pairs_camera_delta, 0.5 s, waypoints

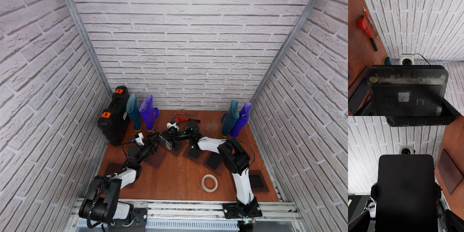R -60 139 835, -97 18 -15, 0 66 75, 93. L -97 131 842, 60 -60 53, 0 -67 -74, 73. Camera 936, 1 -64 -77

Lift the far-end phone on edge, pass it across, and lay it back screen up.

R: position x=-1 y=-1 z=+0 rotation rx=-0.4 ry=+0.0 rz=+0.0 grip=-2 | L: position x=+0 y=+1 z=+0 rotation rx=+0.3 ry=-0.1 rz=+0.0 grip=-13
